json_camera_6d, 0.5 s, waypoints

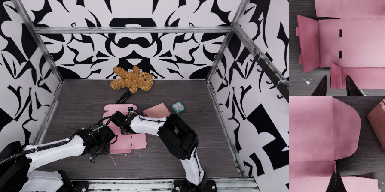R -76 190 920, -1 20 98, 100 -1 1, 1. L -224 282 835, -5 37 93, 100 2 5, 33. Camera 878, 1 -63 -78
{"right": {"position": [-0.076, 0.190, 0.920], "rotation": [-0.015, -0.980, 0.198, 1.000, -0.014, 0.009], "gripper": 0.001}, "left": {"position": [-0.224, 0.282, 0.835], "rotation": [-0.002, -0.929, 0.371, 0.999, 0.017, 0.048], "gripper": 0.033}}

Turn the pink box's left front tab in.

{"right": {"position": [-0.077, 0.189, 0.919], "rotation": [-0.015, -0.979, 0.202, 1.000, -0.011, 0.020], "gripper": 0.000}, "left": {"position": [-0.218, 0.283, 0.835], "rotation": [0.012, -0.933, 0.360, 0.998, 0.031, 0.048], "gripper": 0.000}}
